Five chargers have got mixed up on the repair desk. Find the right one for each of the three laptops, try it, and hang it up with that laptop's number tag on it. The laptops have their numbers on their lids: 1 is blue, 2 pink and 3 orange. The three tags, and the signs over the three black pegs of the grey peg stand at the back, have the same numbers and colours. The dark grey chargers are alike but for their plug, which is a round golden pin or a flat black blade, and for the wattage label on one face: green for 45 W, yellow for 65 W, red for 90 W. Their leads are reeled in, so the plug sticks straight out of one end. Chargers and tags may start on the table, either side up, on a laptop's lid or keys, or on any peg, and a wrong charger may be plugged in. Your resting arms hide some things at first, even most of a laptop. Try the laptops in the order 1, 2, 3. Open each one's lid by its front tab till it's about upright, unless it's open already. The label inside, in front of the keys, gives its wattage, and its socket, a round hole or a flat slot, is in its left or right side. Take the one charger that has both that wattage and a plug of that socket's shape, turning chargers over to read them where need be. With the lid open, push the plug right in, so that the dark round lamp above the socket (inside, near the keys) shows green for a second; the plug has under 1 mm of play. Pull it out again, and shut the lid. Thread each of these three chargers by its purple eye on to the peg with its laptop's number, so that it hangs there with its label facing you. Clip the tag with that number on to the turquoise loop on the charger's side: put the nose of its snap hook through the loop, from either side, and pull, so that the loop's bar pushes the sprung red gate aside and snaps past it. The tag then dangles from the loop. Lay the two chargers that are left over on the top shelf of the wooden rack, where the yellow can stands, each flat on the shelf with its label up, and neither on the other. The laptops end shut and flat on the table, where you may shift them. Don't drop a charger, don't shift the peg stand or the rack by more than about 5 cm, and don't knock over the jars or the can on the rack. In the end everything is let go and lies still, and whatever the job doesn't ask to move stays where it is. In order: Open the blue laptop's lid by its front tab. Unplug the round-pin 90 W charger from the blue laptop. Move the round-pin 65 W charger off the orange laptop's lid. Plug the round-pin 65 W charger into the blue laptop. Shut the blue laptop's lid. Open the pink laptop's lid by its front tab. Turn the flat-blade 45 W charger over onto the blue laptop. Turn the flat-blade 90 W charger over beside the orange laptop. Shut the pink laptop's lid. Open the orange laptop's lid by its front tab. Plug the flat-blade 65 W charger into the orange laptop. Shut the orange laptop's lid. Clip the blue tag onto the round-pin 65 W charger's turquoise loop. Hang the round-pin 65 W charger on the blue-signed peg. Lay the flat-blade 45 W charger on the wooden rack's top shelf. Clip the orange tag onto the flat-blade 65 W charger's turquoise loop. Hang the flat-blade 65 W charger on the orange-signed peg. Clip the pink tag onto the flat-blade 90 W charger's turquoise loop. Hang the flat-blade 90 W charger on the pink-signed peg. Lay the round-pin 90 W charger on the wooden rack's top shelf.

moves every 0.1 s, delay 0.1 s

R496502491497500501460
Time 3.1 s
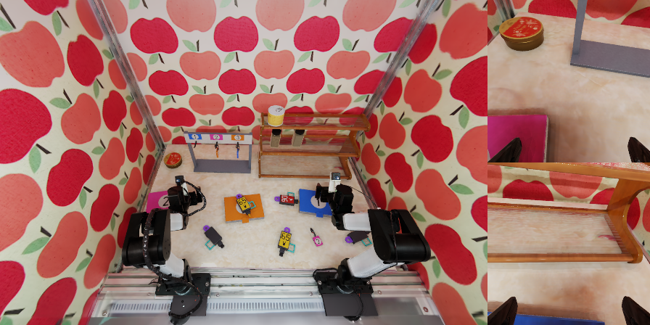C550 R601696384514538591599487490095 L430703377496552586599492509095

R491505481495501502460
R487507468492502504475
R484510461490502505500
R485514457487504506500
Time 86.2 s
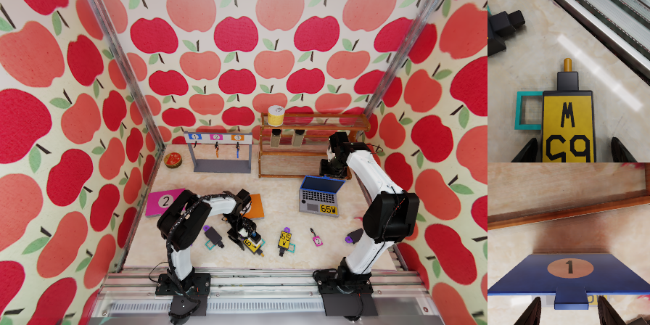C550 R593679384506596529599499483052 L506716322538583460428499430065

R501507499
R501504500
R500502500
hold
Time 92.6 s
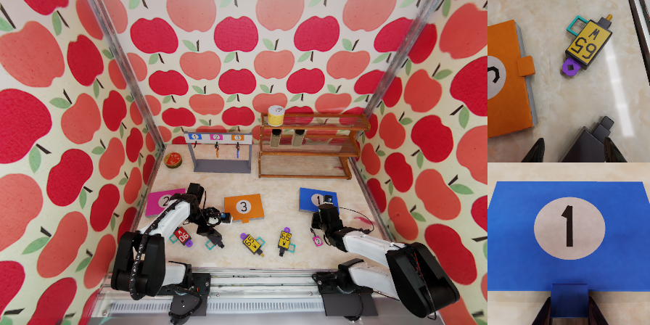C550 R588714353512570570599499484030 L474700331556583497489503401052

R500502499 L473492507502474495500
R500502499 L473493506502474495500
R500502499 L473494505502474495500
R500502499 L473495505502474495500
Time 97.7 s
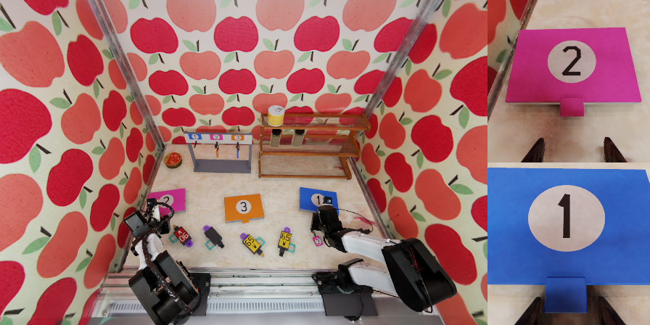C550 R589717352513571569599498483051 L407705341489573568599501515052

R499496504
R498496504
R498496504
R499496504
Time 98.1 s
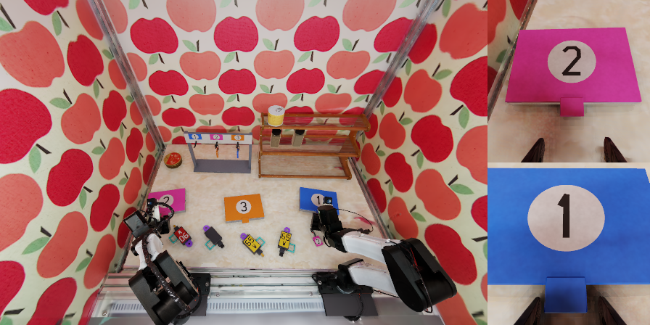C550 R589717352513571569599499483052 L407705341489573568599501515052

R499496504
R499496504
R499496504
R500496504
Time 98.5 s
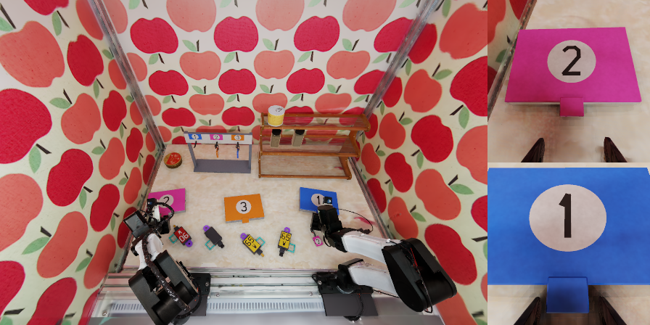C550 R588716352512572569599499483052 L407705341489573568599500515052

R500497503
R501498502
R501498501
R500498501
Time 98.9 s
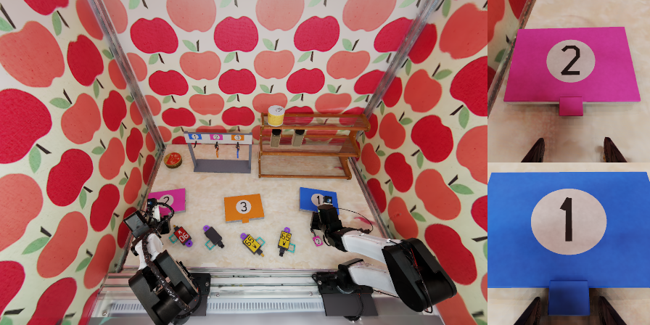C550 R588716352512571569599499483052 L407705341490573568599500515052

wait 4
L499506506
L499512512
L499510512
L496506515502500503500
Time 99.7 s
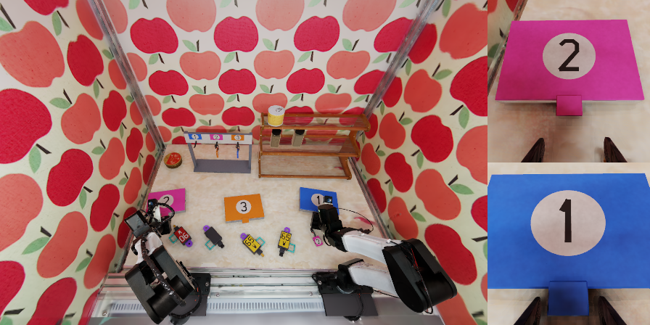C550 R588716353512571569599500483052 L408710341494575565599497514052

L491501517504499504500
L491502517503499504500
L492502515503499504500
L492499515504499505500
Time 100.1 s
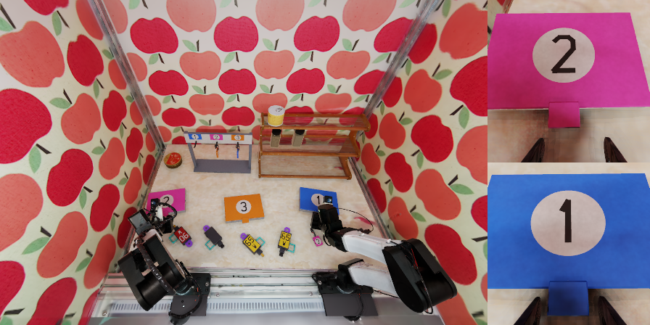C550 R588716353512571569599500483052 L408712344494575566599496513052

L492497513504498505500
L492498511503498504500
L493499511502498504500
L494501511502498503500
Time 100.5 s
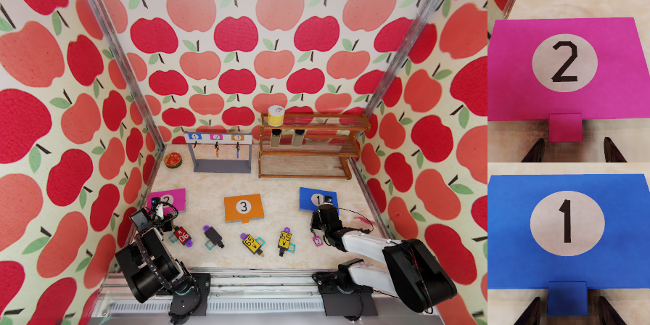C550 R588716353513571569598499483052 L407714346493574567599497513052

L494499510502498503500
L494496509502498503500
L494494507502498504500
L494495506502499504500
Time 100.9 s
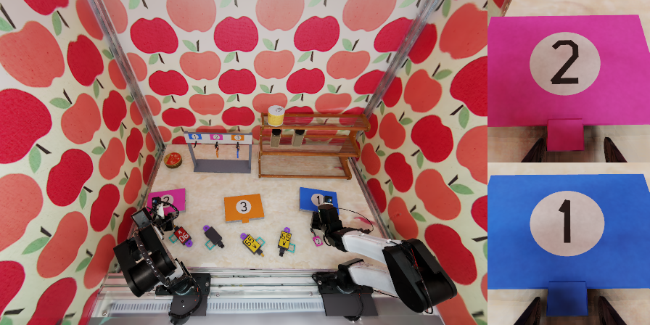C550 R588716353513571569598499483052 L407715347493574567599497513052

L494495506502499503500
L495495506502499503500
L496496505501499503500
L496496504
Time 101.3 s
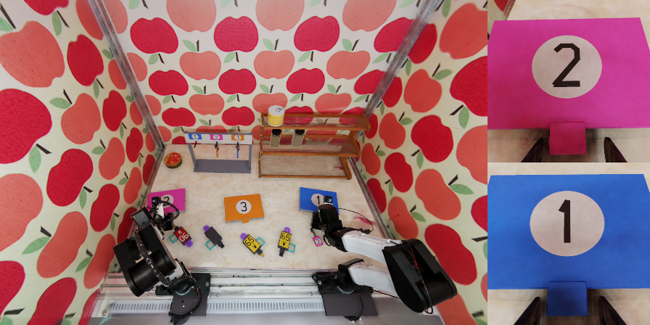C550 R588716353513571569598499483052 L406715348491574567599499514052

L497497503
L497497502
L498497502
L499497502
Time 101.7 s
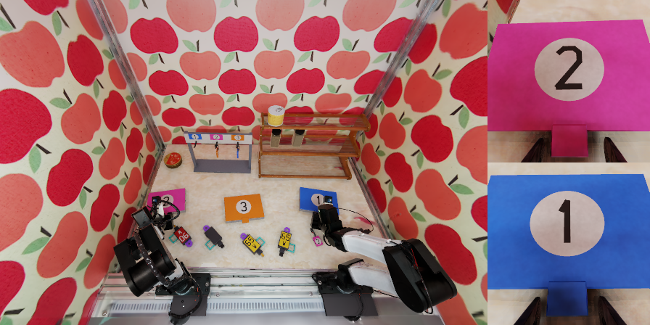C550 R588716353513571569598499483052 L406714349490573567599500514052

L499498502
hold
hold
hold
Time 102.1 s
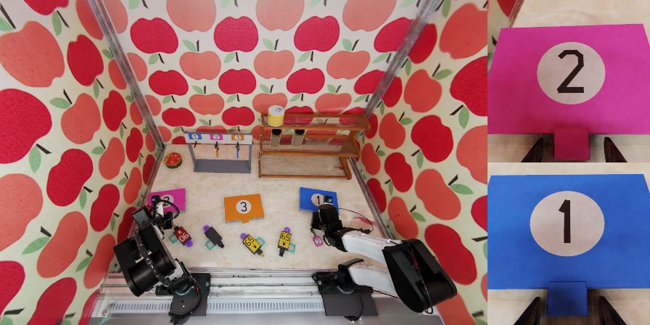C550 R588716353513571569598499483052 L405714349490573568599501514052

hold
L501500500500500499460
L501500500500500499460
L501500499500500499468
L501500499500500500471
